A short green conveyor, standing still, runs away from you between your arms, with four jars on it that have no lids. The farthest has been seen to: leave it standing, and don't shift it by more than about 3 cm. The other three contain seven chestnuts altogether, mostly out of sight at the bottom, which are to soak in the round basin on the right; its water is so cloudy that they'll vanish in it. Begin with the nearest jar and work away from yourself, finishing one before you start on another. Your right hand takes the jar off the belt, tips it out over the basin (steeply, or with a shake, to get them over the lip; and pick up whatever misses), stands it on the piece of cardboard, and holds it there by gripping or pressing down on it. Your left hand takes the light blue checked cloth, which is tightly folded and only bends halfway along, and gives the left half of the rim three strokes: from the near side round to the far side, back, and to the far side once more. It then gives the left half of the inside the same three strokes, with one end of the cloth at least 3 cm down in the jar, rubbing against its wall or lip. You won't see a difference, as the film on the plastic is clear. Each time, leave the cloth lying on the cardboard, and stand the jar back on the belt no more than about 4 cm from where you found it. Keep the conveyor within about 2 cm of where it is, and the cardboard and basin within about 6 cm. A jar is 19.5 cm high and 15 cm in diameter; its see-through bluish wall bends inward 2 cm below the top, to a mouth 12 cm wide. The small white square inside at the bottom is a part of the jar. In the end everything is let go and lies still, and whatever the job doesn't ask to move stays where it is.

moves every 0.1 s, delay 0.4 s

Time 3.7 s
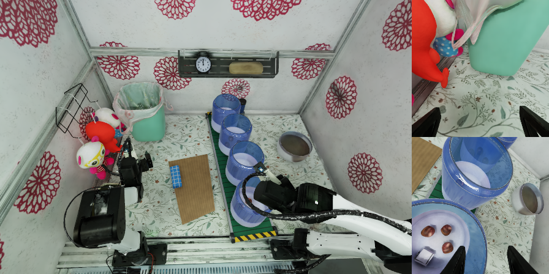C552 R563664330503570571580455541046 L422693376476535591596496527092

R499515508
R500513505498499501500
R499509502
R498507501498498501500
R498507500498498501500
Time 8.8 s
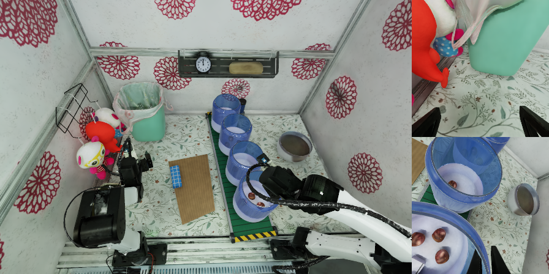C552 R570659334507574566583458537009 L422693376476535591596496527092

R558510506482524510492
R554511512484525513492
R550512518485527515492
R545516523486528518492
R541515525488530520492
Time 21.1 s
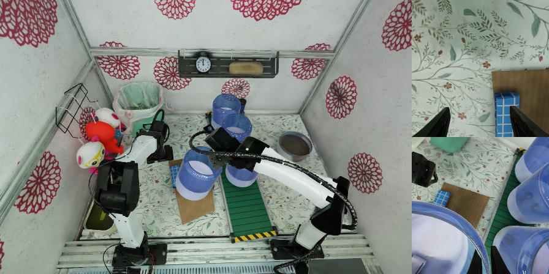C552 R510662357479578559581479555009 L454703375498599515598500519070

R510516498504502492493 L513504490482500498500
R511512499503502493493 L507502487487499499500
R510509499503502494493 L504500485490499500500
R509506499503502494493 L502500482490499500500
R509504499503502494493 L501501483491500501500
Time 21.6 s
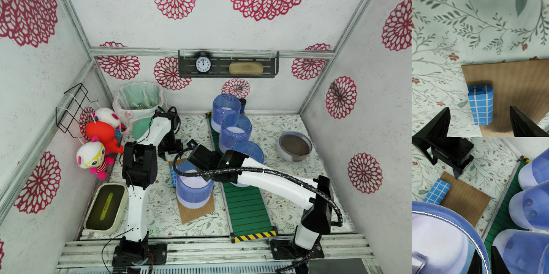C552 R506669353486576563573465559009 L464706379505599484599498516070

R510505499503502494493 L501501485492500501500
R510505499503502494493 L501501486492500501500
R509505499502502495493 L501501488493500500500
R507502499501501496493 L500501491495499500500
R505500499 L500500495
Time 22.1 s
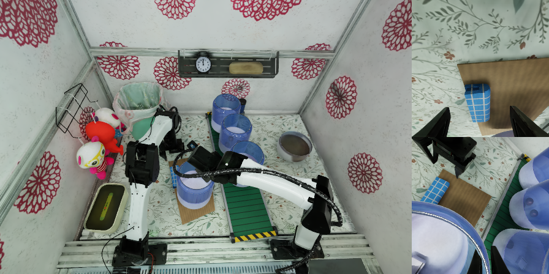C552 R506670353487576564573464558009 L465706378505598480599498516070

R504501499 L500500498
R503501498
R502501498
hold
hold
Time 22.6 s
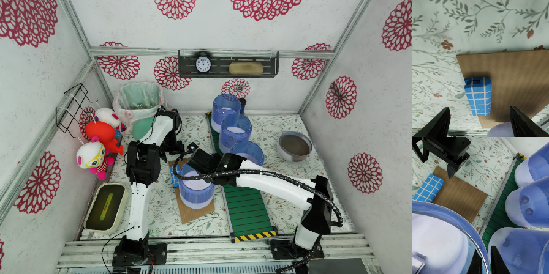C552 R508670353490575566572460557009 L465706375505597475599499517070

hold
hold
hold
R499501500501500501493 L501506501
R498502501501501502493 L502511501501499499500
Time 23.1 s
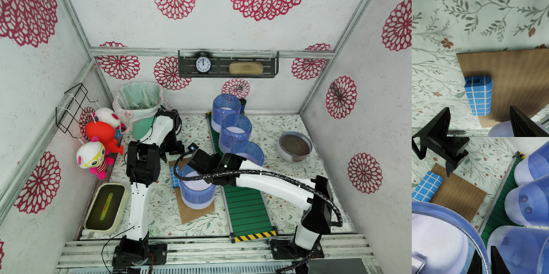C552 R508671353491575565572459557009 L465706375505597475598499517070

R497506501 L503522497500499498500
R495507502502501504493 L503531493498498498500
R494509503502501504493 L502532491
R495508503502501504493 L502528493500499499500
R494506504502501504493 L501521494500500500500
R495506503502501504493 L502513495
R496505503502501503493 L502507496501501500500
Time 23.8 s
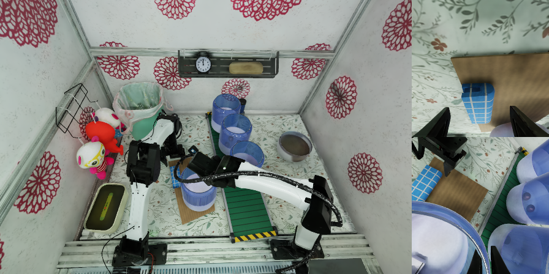C552 R509676352493576564570458558009 L466714373507596472598499519070

R498506501 L500503495
R498506501
R498506502 L500498499
R497506502 L499497498
R497506502 L499497498
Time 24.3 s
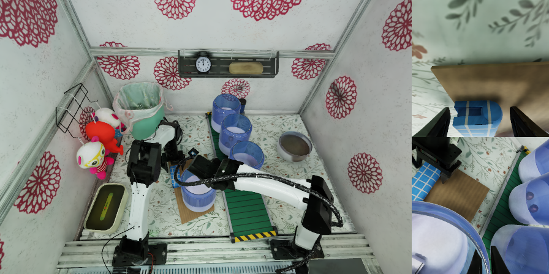C552 R509677352492575565571458557009 L466720370507595470598499519070

R497506502 L500497499
R497506502 L500497499
R497506502 L499497499
R497505502 L499497499
R497505502 L500497499
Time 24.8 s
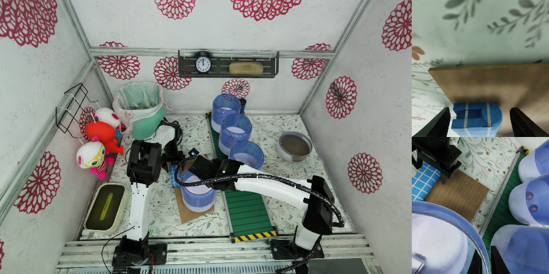C552 R509677352492575565571458557009 L466720370507595471598499519070

R497505501 L500497501
R497505501 L500497501
R497505501 L500497501
R497505501 L500497501
R497505501 L500498501500500500460
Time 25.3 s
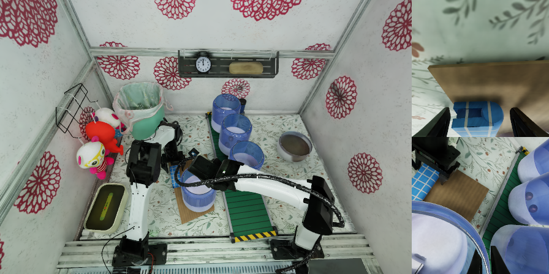C552 R509678352492575566571458556009 L466720369507595470598499519070

R497505501 L500498501500500500460
R497505501 L500498501500500500460
R497505501 L500498501500500500460
R497505501 L500498501500500500460
R497505501 L500499501500500500460
R497505501 L500495499
R497505501 L499491497498500500490
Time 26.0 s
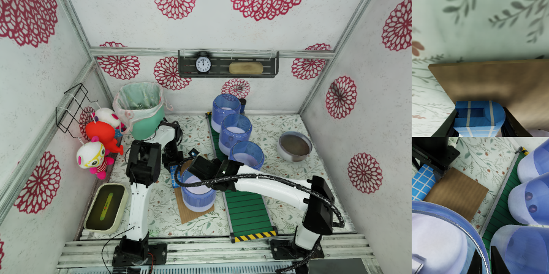C552 R509678352492575566571458556009 L466720369507595470598499519045

R497505501 L496481495499499500490
R497505501 L494472494500497499490
R497505501 L486460489502494498490
R497505501 L480453485503491497490
R497505501 L472448476504486495490
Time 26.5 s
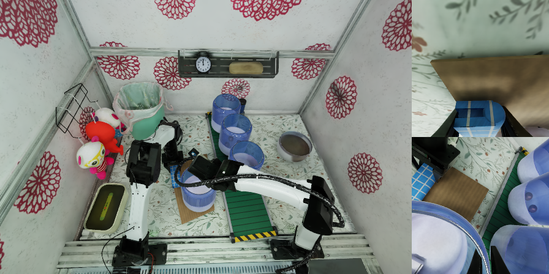C552 R509677352492574566571458556009 L466718369506595470598499519045

R497505501 L469449467503482494490
R497505501 L474450460503479494490
R497505501 L480450458503477493490
R497505501 L489451457504474492490
R497505501 L495452456505472492490
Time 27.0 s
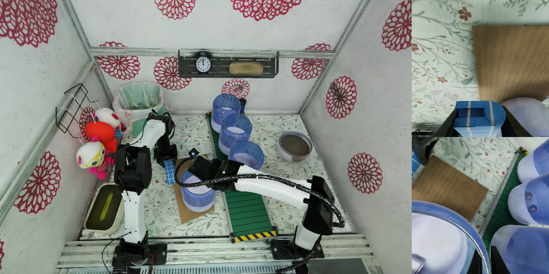C552 R509677352492574566571458556009 L458698364512597479596494528045

R497505501 L502455457506468492490
R497505501 L508457459507465492490
R497505501 L516463465508463492490
R497505501 L521468470509461492490
R497505501 L527478478510463492490
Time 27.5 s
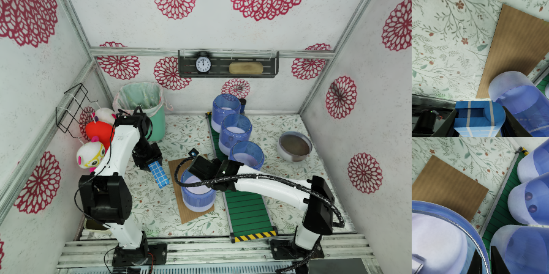C552 R509677352492574566571458556009 L452672345523597501580480557045

R497505501 L528484485511463493490
R497505501 L528493495511466494490
R497505501 L528497502512469494490
R497505501 L528505506510476495490
R497505501 L528509508509481496490
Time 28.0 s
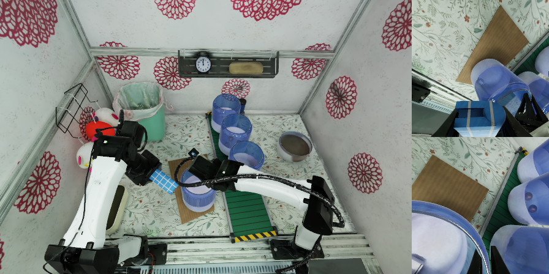C552 R509677352492574566571458556009 L461658329526593524555465576045

R497505501 L523513510505489498490
R497505501 L519515509503494499490
R497505501 L511511512503496499490
R497505501 L507507513503496500490
R497505501 L505503513503497499490
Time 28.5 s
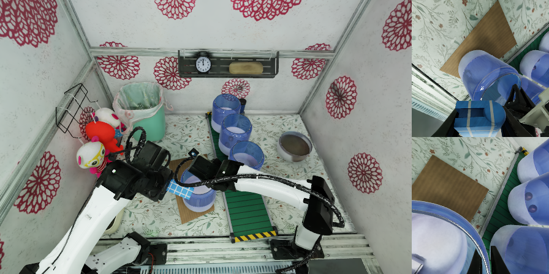C552 R509677352492574566571458556009 L474659322524590537540456581045

R497505501 L504502512503497499490
R497505501 L504502512503498499490
R497505501 L504502512503498500490
R497505501 L503502510
R497505501 L502503507
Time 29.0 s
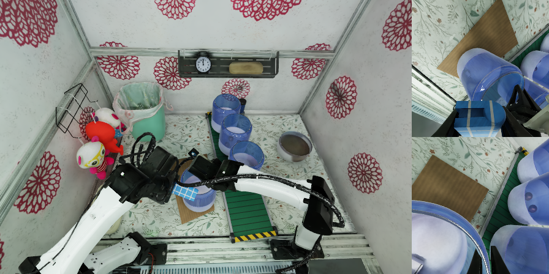C552 R509677352492574566571458556009 L475661322523590537538456581045

R497505501 L502503504
R497505501 L501502502
R497505501
R497505501
R497505501
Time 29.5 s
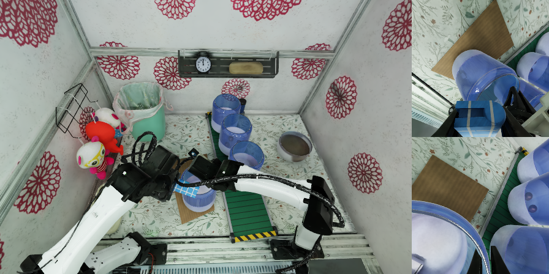C552 R509677352492574566571458556009 L476662325523589540537454581045

R497505501
R497505501 L506509500501499499490
R497505501 L511517502502499497490
R497505501 L509522500501499498490
R497505501 L504518500501499498490
R497505501 L502507500502501498490
R497505501 L501503498501503499490
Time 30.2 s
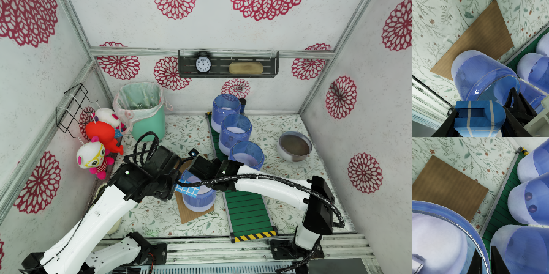C552 R509677352492574566571458556009 L478667325522589539538456581045

R497505501 L496500498500507500490
R497505501 L491500498500511500490
R497505501 L485497508501513500490
R497505501 L482494516502515499490
R497505501 L484493533502515500490
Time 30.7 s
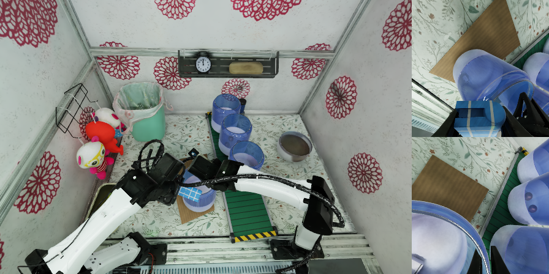C552 R509677352492574566571458556009 L478670325523589539538455581045

R497505501 L488491546503516499490
R497505501 L496489558504515499490
R497505501 L501491565504514498490
R497505501 L514491563505512498490
R497505501 L522489561506510497490
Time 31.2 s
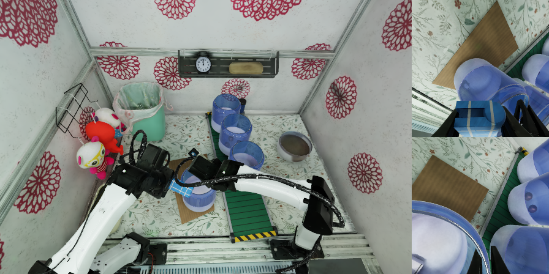C552 R509677352492574566571458556009 L469670336526590535545456578045

R497505501 L532491549505509498490
R497505501 L538494538504509498490
R497505501 L537495523502509498490
R497505501 L532497514501507499490
R497505501 L511499504500503499490
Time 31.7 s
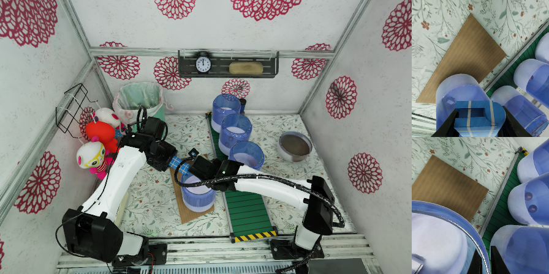C552 R509677352492574566571458556009 L472669358530590533552456573045

R497505501 L494501497
R497505501 L476502487498496500490
R497505501 L465502477498494500490
R497505501 L458502460497490501490
R497505501 L458503448496488502490
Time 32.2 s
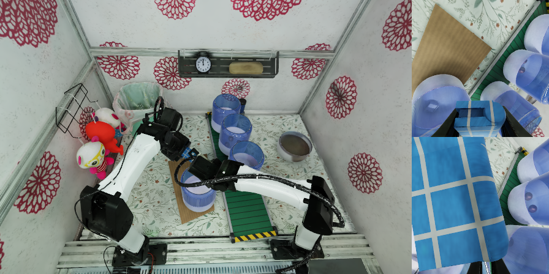C552 R509678352492574566571458556009 L482668364534588532557453567045

R497505501 L470504437495486502490
R498505501 L479506432494483503490
R497505501 L491507434495483502490
R498505501 L500508437495483502490
R498505501 L509509450496485501490
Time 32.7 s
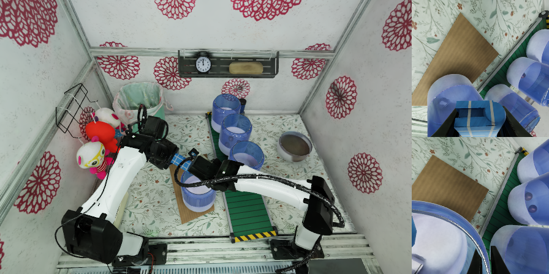C552 R509677352492574566571457556009 L470667351531587538547451574045

R498505501 L513510461497487501490
R498505501 L516509475497493501490
R498505501 L517506485498497501490
R498505501 L505503493498503501490
R497505501 L495502497498509501490
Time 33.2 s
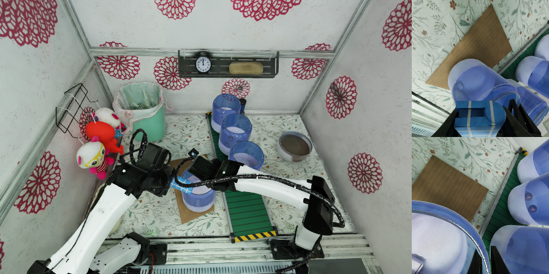C552 R509677352492574566571457556009 L475669327525588540538453579045

R498505501 L485498509500511501490
R498505501 L482495516501514500490
R498505501 L483493532502515500490
R497505501 L487491545503516499490
R498505501 L495490558503515499490
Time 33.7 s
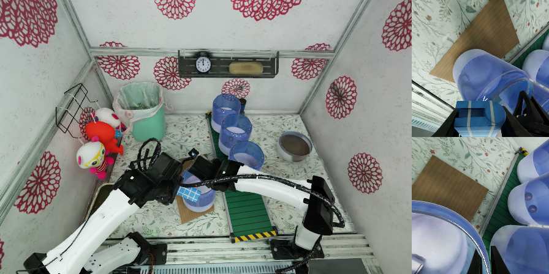C552 R509677352492574567571457556009 L476670326525589539540454579045

R498505501 L501491564504514498490
R497505501 L514491563505512498490
R498505501 L522489560506510498490
R498505501 L532490549505509498490
R497505501 L538493538504509498490
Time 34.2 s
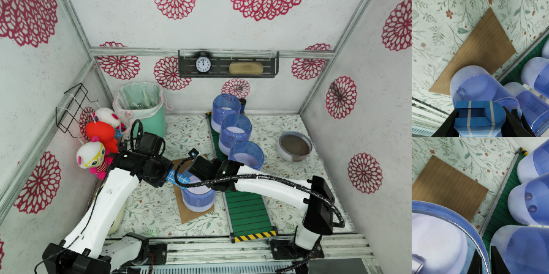C552 R509677352492574567571457556009 L468671344527591532548458577045

R497505501 L536496522502508498490
R497505501 L531498512500507499490
R497505501 L518496506499505499490
R497505500 L507494503499504500490
R497505500 L498486508503505500490
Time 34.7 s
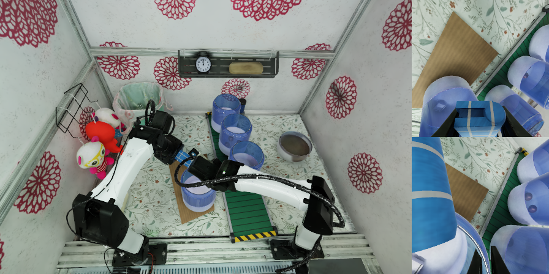C552 R509677352492574567571457556009 L479669362532589533556454569045

R497505500 L494478515509507500490
R497505500 L491469528520512500490
R497505500 L488464537530515501490
R497505500 L488463535539520501490
R497505500 L491460528545524501490
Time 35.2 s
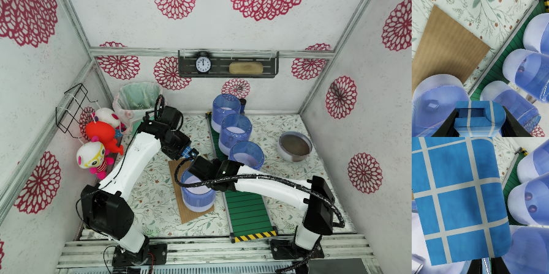C552 R509677352492574567571457556009 L483665365533588534560452565045

R497505501 L493460510547527501490
R497505501 L495456500548529501490
R497505501 L498456488548530501490
R497505500 L500455480548531502490
R497505500 L504455472548531502490
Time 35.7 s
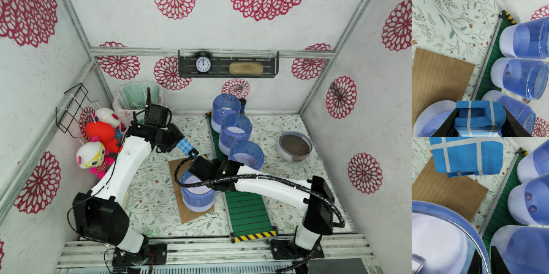C552 R509677352492574567571457556009 L474660374540571558572436528045

R497505500 L506454465548532501490
R497505500 L510454459548532501490
R497505500 L513453454548532501490
R497505500 L518455449548532502490
R497505500 L520457445549532503490
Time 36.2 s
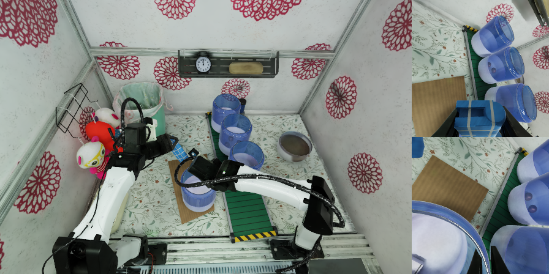C552 R509677352492574567571457556009 L471654365557545569574435481045

R497505500 L522464442548531504490
R497505501 L522471439547530505490
R497505501 L520481443542527505490
R497505500 L517488449537523506490
R497505500 L512495463526517505490
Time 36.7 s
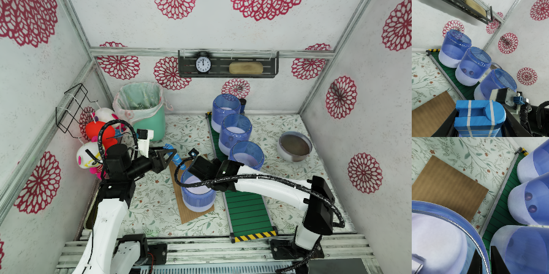C552 R509677352492574567571457556009 L475644347579509560558460429045

R497505500 L508498474517511504490
R497505500 L505497483512507503490
R497505500 L503496489509505502490
R497505500 L502495492507504502490
R497505501 L501495493506503501490
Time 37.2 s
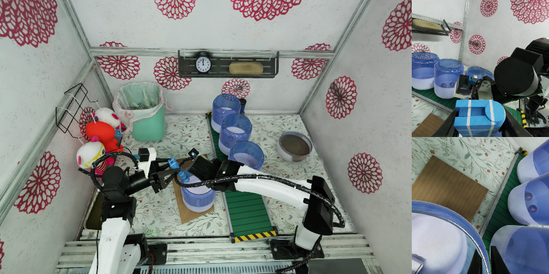C552 R509677352492574567571457556009 L480644334590497544543484411045

R497505501 L501496493506503501490
R497505500 L501496493505503501490
R497505500 L501497495504502501490
R497505500 L500498497
R497505500 L500498499
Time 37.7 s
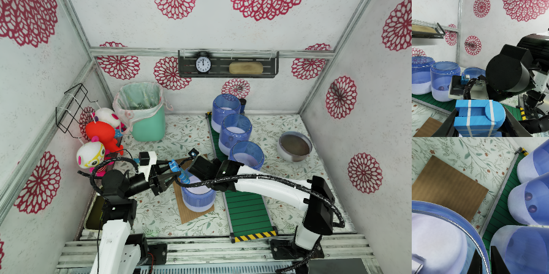C552 R509677352492574567571457556009 L481644332591496542541488410045

R497505500
R497505500
R497505501
R497505500
R497505500 L502504502501499500490
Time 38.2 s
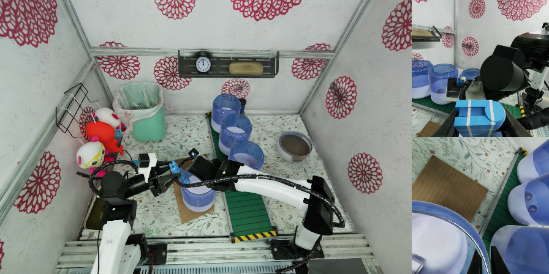C552 R509677352492574567571457556009 L481643331592495540539491408045

R497505500 L504508503503498501490
R497505501 L510518502504498501490
R497505500 L514525501505499500490
R497505500 L517528500505499500490
R497505500 L517526499506499499490
R497505500 L518524496505501499490
R497505500 L519526494504502499490
R497505501 L516523491501503499490
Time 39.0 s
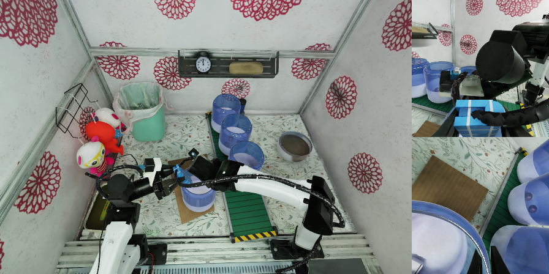C552 R509677352492574567571457556009 L486652329593495537536494407045

R497505501 L514520488499504500490
R497505500 L503514486497505501490
R497505500 L496513485494505502490
R497505500 L483509491496503502490
R497505500 L475507496498502503490
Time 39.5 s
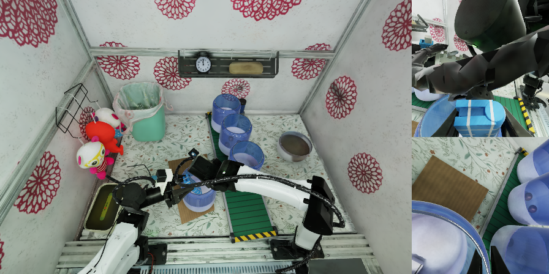C552 R509677352492574567571457556009 L492661327593494535535494406045

R498505500 L477507517496500503490
R498505500 L483507534495499502490
R498506500 L500509546491501502490
R499506500 L508511554490498501490
R499506500 L517510547491499501490
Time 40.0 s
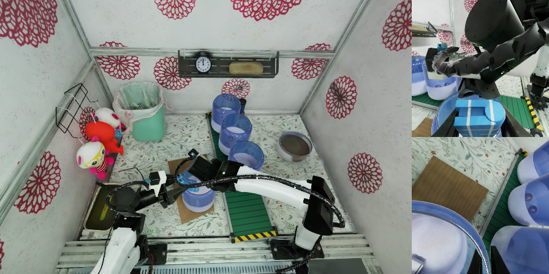C552 R508677352491574567571457556009 L484660330592494539539499408045

R499505500 L522508540492499501490
R499505500 L521501528496500501490
R500505500 L519498519498501501490
R500505500 L506498510500498501490
R499505500 L494499504500496500490
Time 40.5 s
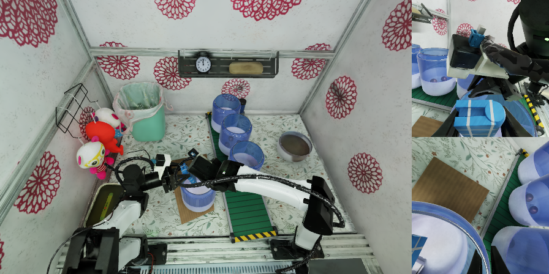C552 R508677352491574567571458556009 L490664344595500530530487406045

R499505500 L482500493500495500490
R499505500 L474502484499494499490
R499506500 L470505473498492498490
R500505500 L472509467495492498490
R501506499 L483510465496491498490
